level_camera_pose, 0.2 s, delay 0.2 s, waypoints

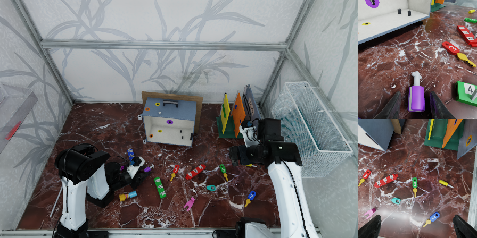R 255 664 402, -10 86 51, 98 1 19, 93. L -139 888 443, 71 38 59, 63 0 -77, 40. Camera 902, 1 76 65, 100 -2 0
R564666350490586551598501519093 L465722361571538559563500423040

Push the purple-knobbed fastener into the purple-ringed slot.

R564666350490586550598500520093 L465722361572537559563501422000
